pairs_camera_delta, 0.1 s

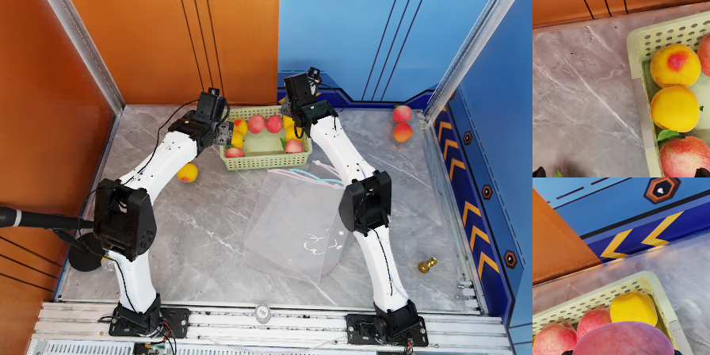R 97 -224 1006, 1 -33 94, 94 32 11, 52. L -162 -144 969, -7 -22 97, 98 14 10, 83. Camera 933, -1 -51 -86

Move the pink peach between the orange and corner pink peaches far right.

R: position x=+32 y=-20 z=+0 rotation rx=+4.1 ry=+1.7 rz=+0.5 grip=-4 | L: position x=+24 y=+6 z=+3 rotation rx=-2.0 ry=-6.2 rz=-0.5 grip=-1
